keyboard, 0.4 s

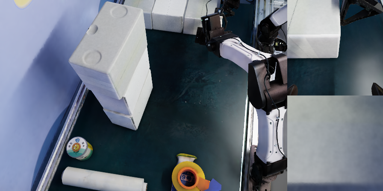R 302 810 842, -43 90 11, 26 0 97, 95. L 232 786 666, 20 64 75, 97 0 -26, 95. Camera 896, -9 90 43, 100 10 0

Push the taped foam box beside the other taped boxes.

R> d18 r10 s7 L> a3 r4 s3
